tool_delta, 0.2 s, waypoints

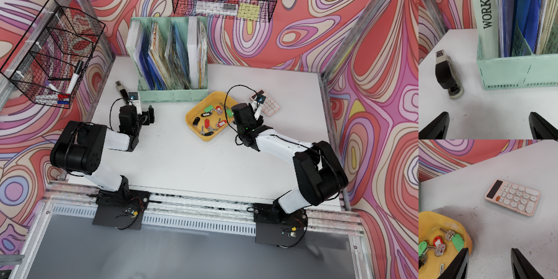R 185 777 521, 23 54 81, 91 18 -38, 46. L -288 817 572, -6 40 91, 100 8 3, 90. Camera 890, 2 89 46, 100 -2 0

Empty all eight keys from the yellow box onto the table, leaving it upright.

R477490487484489509499
